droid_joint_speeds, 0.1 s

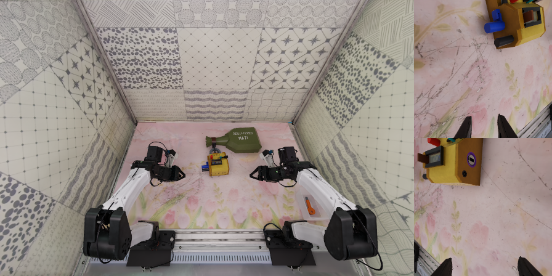R joints 5 71 47 -44 -35 7, 249 -184 126, 25 60 -76, 16 -80 -58, 62. L joints -5 71 47 -45 34 -6, 249 187 127, 24 -60 -76, -18 -80 57, 26. Camera -128 62 882, 63 0 -77, 0 -100 0

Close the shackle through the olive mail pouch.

done
